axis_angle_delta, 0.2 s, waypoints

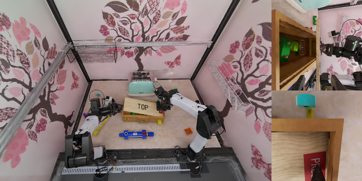R 313 -139 105, 18 -1 -98, -6 -100 0, 0. L 296 181 178, 37 -89 -25, -1 -27 96, 39. Camera -128 71 888, 64 -1 -77, -2 -100 -1

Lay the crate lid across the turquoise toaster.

right position: -0.2 -0.2 -0.2; rotation: -0.82 0.57 0.08 0.7
left position: 0.0 0.0 0.0; rotation: 0.23 0.74 0.63 0.1; gripper: 3.9
